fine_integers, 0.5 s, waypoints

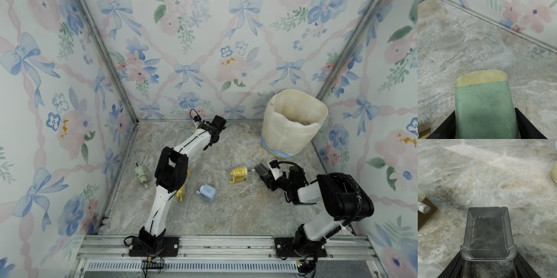R 332 -226 20, 70 48 -53, 56 -83 -2, 53. L 514 128 120, 60 38 -70, 52 -85 0, 57. Camera -123 75 882, 63 0 -78, 0 -100 0
33224,-22562,2007,-24070,-7286,-13238,5307,51429,12801,11954,-26153,-7363,-10896,5712

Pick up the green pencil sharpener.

33224,-22562,2007,-24064,-7288,-13235,3864,51160,11680,7863,-26561,-6550,-11007,4604
